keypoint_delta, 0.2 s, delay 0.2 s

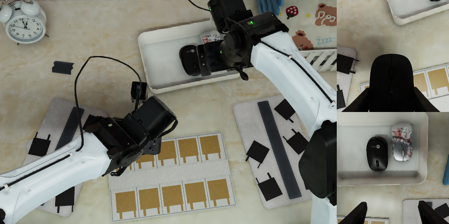R 130 734 442, -7 94 34, 98 0 20, 71. L -61 776 280, 4 88 47, 99 1 -10, 55. Camera 868, 1 92 39, 100 -1 0

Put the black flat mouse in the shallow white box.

R558484422489495505501498509 L538494606482493517503498498
